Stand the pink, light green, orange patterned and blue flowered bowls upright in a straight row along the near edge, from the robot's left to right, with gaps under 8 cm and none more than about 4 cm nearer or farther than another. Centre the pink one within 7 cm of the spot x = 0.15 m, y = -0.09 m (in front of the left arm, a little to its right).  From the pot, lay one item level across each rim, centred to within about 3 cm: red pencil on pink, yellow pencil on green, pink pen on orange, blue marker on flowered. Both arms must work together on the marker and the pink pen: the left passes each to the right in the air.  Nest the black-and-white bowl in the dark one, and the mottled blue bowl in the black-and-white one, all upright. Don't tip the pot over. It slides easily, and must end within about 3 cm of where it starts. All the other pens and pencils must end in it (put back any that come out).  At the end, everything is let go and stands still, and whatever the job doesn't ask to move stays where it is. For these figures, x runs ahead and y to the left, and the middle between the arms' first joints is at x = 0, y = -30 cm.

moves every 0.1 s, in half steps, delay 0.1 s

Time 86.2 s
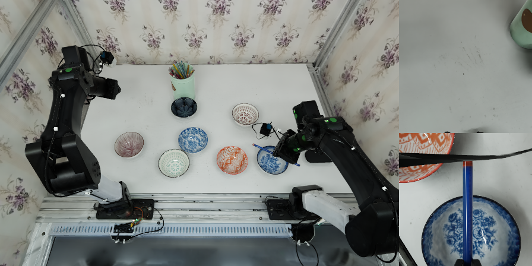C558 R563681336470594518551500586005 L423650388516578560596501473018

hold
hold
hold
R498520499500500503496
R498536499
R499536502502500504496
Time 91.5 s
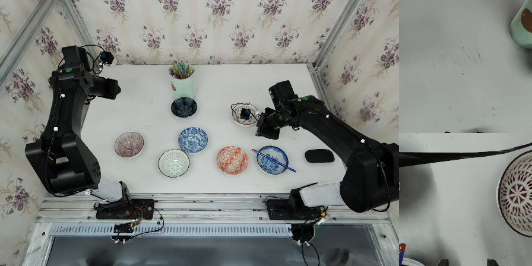C558 R551681362470591529526479594031 L423650388516578560596501473018

R491502546516492492500
R493502540513494492500
R495500536512496494500
R497500535512496494500
R496502532512496494500
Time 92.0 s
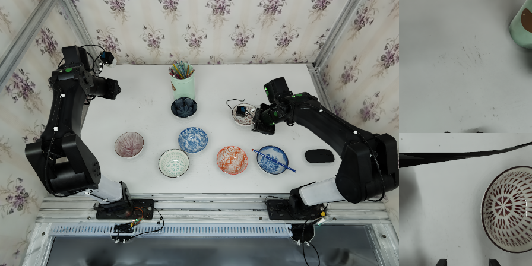C558 R549681367471590532521474594032 L423650388516578560596501473018

R496502532510496493500
R499502529509496494500
R502500524509498494500
R504500518508500496500
R505502516506500495500
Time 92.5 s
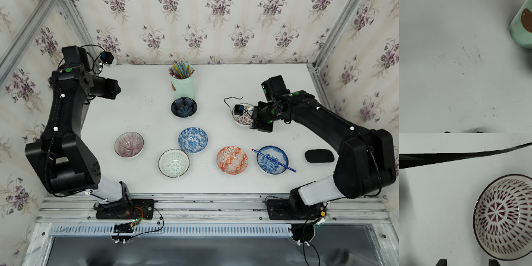C558 R548681370471590533519471594032 L423650388516578560596501473018

R505502514506500495500
R505502514505500496500
R503502512
R503502510
R504502505
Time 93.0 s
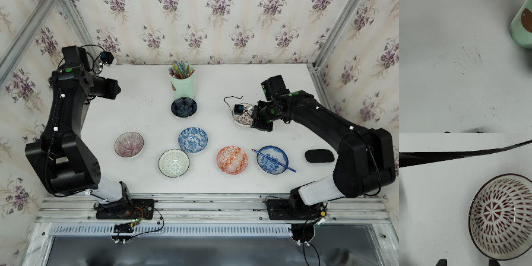C558 R548682371472589535518469593032 L423650388516578560596501473018

hold
hold
hold
hold
R491524508
R483548520
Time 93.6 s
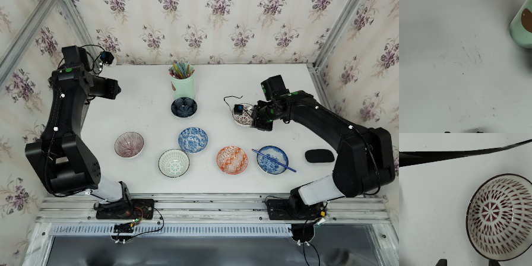C558 R548682372472589536518468593032 L423650388516578560596501473018

R477570528
R477582525
R480572517
R484556515
R487536510
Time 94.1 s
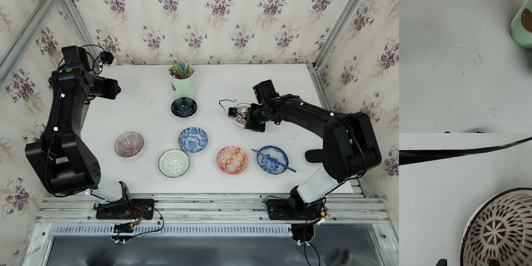C558 R545693377473590535516469594032 L423650388516578560596501473018

R492530504
R496522495499504502490
R500520490497504500490
R501520486496504499472
R501518486496504499478
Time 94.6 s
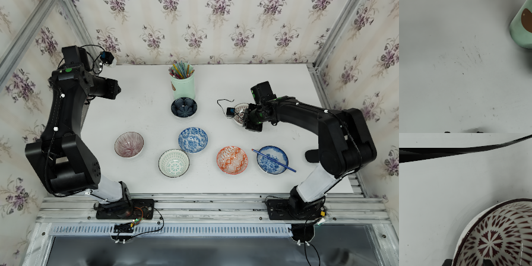C558 R543695380472588538517466593015 L423650388516578560596501473018

R502516487496504499493
R501514488
R502514487494502501500
R502514487493502500500
R502492484493500500497
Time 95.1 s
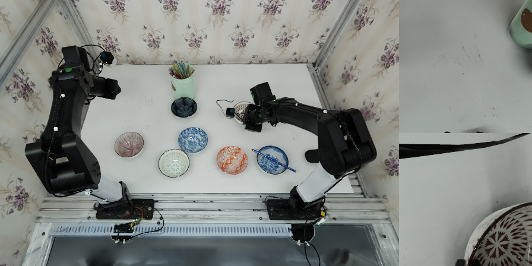C558 R543696380472588539518465592004 L423650388516578560596501473018

R502472484491500498497
R504452485493500500497
R502432487
R499436494
R495440506506498502497
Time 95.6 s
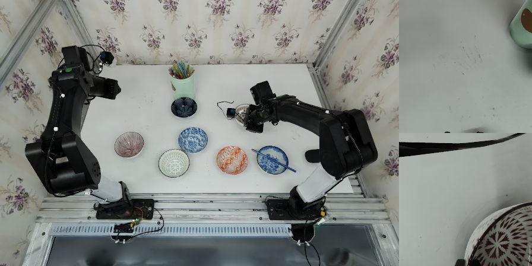C558 R544694377474591533518471594004 L423650388516578560596501473018

R492446517511498506497
R490450520514498505497
R489448524515498506497
R487448528515498506497
R488452526515498506497
